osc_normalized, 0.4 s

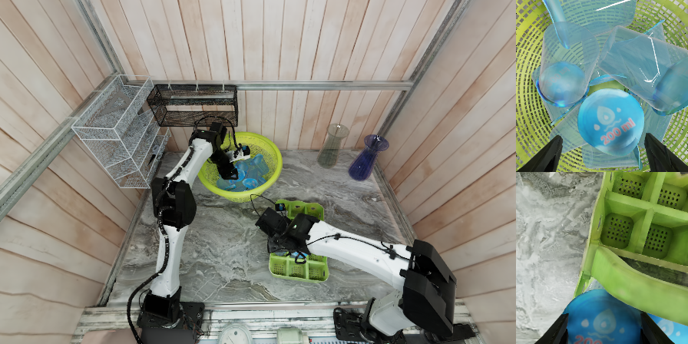R 221 -37 98, 33 5 -94, 16 -99 0, 58. L 513 169 114, 20 -33 -92, -91 -40 -5, 76. Camera -51 28 799, 63 4 -77, 6 -100 0

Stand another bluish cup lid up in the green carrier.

[0.001, -0.002, -0.019, 0.000, 0.000, 0.000, 0.65, 0.001, 0.000, -0.003, 0.004, 0.006, -0.002, -0.65]
